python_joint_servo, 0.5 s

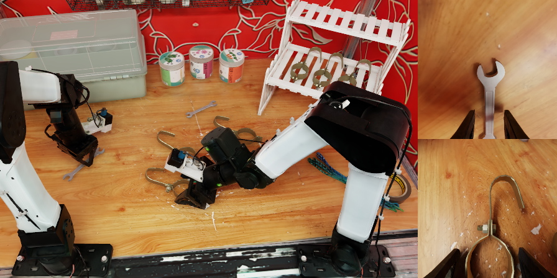R joints 57 102 36 22 -18 -17, 178 57 18, 12 75 -66, 99 -16 0, 68. L joints 5 96 54 -48 -1 40, 267 327 18, -1 0 -100, -57 -82 0, 33. Camera -254 -4 708, 65 -1 -76, 0 -100 1
right.servo_j([0.997, 1.779, 0.635, 0.377, -0.316, -0.300])
right.gripper.move(0.068)
left.servo_j([0.087, 1.670, 0.943, -0.844, -0.009, 0.699])
left.gripper.move(0.033)

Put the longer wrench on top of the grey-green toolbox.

right.servo_j([0.997, 1.779, 0.621, 0.384, -0.320, -0.301])
